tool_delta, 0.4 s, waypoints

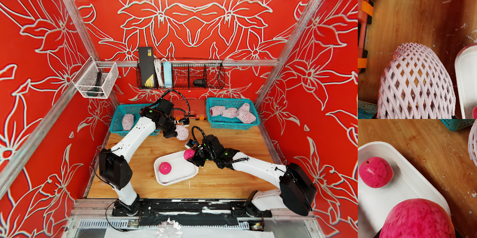R 60 753 366, -70 65 30, 41 2 91, 58. L -26 668 474, 40 87 28, 16 24 -96, 59. Camera 875, -1 77 64, 100 1 0

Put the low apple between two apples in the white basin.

R514462551493469504495 L464448477523510471494
